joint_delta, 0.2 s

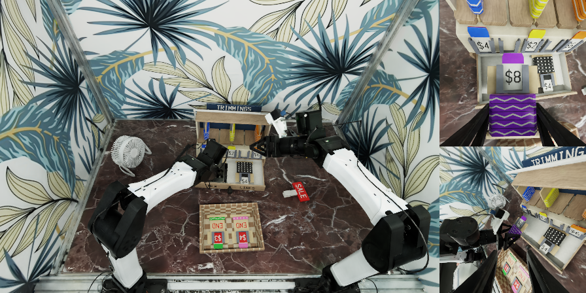R joints 16 90 81 -33 -40 14, 373 -82 262, 35 79 -51, 51 -61 -61, 43. L joints -37 101 74 -29 -10 -29, 373 57 110, 51 -21 -84, -14 -98 15, 66. Camera -115 58 879, 62 -2 -78, -1 -100 2

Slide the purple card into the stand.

R500500500500500500501 L515417389710533550489
